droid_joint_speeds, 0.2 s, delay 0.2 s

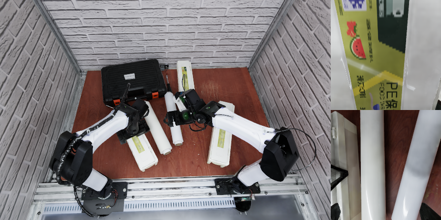R joints 40 89 68 -34 -12 28, 285 -19 146, 28 51 -81, 33 -84 -42, 96. L joints -30 90 61 -59 -3 -58, 240 175 71, 5 4 -100, 45 -89 -1, 96. Camera -98 44 878, 51 -3 -86, -4 -100 1

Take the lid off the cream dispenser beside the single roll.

[-0.23, -0.12, 0.03, -0.47, 0.12, 0.05, 0.00, -0.03, -0.09, 0.44, -0.51, -0.01, -0.01, 0.00]
